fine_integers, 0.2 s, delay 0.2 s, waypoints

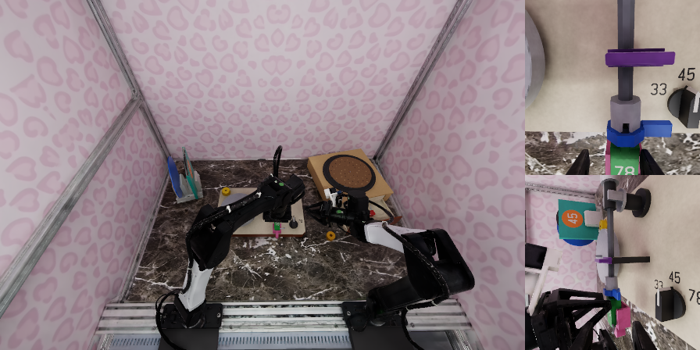R 330 -118 141, 39 87 -31, -1 -34 -94, 30. L 310 14 117, 19 3 -98, -3 -100 -4, 39. Camera -115 61 888, 65 0 -76, -1 -100 -1
33003,-11782,14115,-18868,2824,-3759,3007,31045,1434,11710,-30949,529,-2901,3870

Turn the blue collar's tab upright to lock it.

33020,-9782,13115,-18834,2766,-3759,2934,32096,7425,15710,-31100,685,-4650,3926
